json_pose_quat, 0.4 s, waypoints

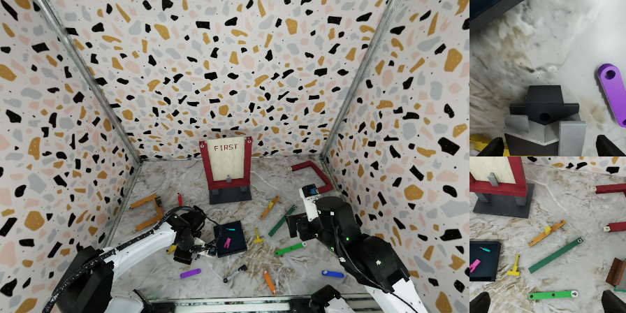R 223 -234 300, 72 16 -68, 21 -98 0, 93. L 199 162 54, 0 0 -100, -97 25 0, 76. Camera -43 -27 865, 68 0 -73, -2 -100 -2
{"right": {"position": [0.223, -0.234, 0.300], "rotation": [0.044, -0.911, -0.099, -0.399], "gripper": 0.093}, "left": {"position": [0.199, 0.162, 0.054], "rotation": [0.001, 0.611, -0.791, 0.002], "gripper": 0.076}}

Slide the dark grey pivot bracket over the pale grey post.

{"left": {"position": [0.203, 0.161, 0.038], "rotation": [0.001, 0.611, -0.791, 0.000], "gripper": 0.075}}
